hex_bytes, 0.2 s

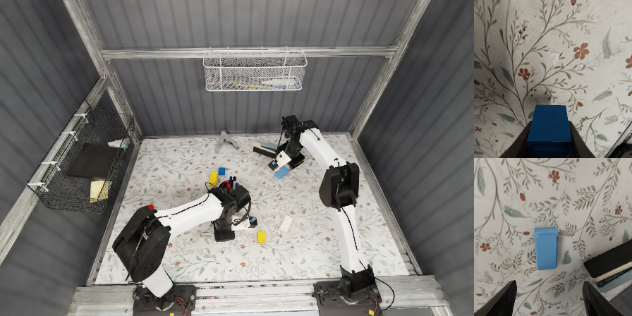R 208 805 628, -10 99 13, -60 -16 78, 68. L -57 830 316, -3 100 -1, 15 -1 -99, 31. Camera 889, -1 77 63, 100 1 0

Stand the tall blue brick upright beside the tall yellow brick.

80080080080080080045D9478297FB80981A8DCCD4
